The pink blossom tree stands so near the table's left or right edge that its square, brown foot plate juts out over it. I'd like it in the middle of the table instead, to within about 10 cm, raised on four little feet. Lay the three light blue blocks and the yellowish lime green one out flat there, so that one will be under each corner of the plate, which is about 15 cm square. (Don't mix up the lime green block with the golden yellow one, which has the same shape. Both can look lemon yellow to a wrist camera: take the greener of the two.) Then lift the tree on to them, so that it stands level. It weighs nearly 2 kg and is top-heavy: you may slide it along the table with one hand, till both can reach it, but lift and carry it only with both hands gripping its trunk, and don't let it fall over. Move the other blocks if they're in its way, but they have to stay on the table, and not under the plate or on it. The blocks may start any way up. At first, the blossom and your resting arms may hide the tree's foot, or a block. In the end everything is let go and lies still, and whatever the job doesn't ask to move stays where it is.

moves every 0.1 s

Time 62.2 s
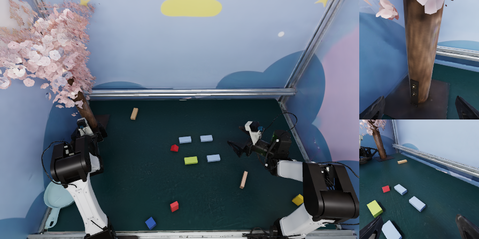C551 R558684380425518564565501576096 L388697401462505593593500538096

L501493501502503502500
L500493500502502502500
L500495500
L500496500
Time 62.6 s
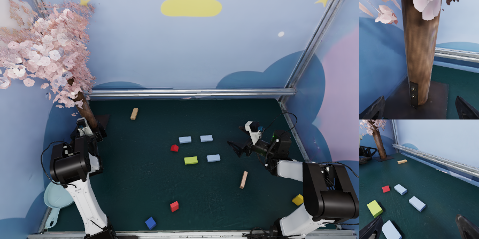C551 R558684380425518564565501576096 L388695401464504593593501536096

L500497500
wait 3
L497500505
L496501510
L491503522
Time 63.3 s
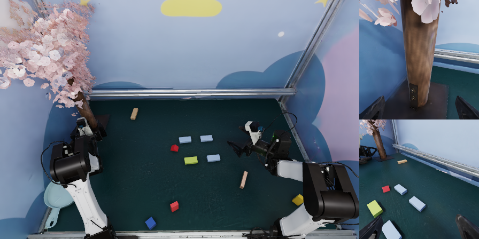C551 R558684380425518564565501576096 L387695403465502593594501535096

L487505531
L490508525
L491510522497500499500
L492510521496500499500
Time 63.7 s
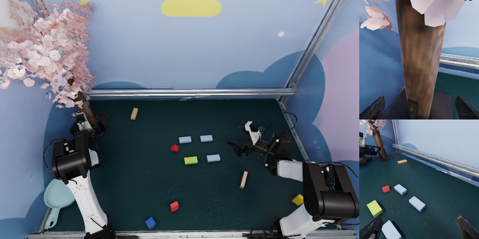C551 R558684380425518564565501576096 L384695409464500593593501536096

L492509521497500499500
L493509519497500499500
L494510516496500498500
L494509515496500498500
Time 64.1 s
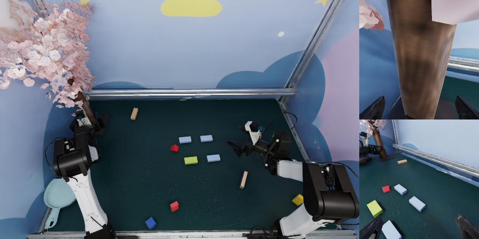C551 R558684380425518564565501576096 L382695415464501593593501536096

L495508514497500499500
L495508513
L496510512497500499500
L496509512497500499500
